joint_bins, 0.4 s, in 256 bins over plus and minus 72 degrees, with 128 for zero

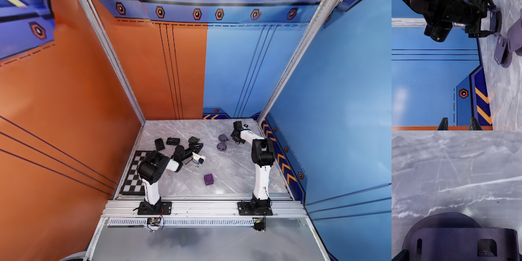R joints 5 130 95 -29 23 41, 531 -326 24, 45 -34 -82, -64 -77 -3, 82. L joints -29 109 38 70 27 91, 368 16 147, 56 -83 -2, -2 1 -100, 19. Camera -114 55 885, 64 0 -76, 0 -100 0

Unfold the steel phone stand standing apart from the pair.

128 128 128 128 128 128 192 128 128 128 128 128 128 49
